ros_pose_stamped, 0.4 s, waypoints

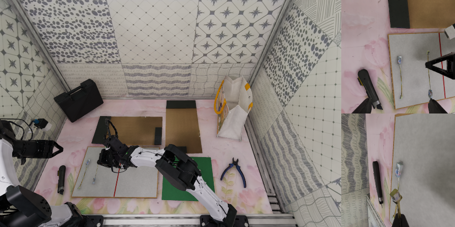R 256 266 68, 7 82 -57, 8 -58 -81, 1. L 236 400 229, 42 -25 -87, -11 -97 22, 63. Camera -116 -79 896, 63 0 -77, 0 -100 0
right_pose: {position: {x: 0.2560, y: 0.2665, z: 0.0678}, orientation: {x: -0.886, y: -0.018, z: -0.047, w: 0.460}}
right_gripper: {position: 0.0009}
left_pose: {position: {x: 0.2363, y: 0.3996, z: 0.2293}, orientation: {x: 0.967, y: -0.032, z: 0.223, w: 0.121}}
left_gripper: {position: 0.0631}

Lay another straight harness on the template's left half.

right_pose: {position: {x: 0.2553, y: 0.2929, z: 0.0461}, orientation: {x: -0.882, y: -0.009, z: -0.018, w: 0.471}}
right_gripper: {position: 0.0000}
left_pose: {position: {x: 0.2363, y: 0.3995, z: 0.2293}, orientation: {x: 0.967, y: -0.032, z: 0.223, w: 0.121}}
left_gripper: {position: 0.0624}
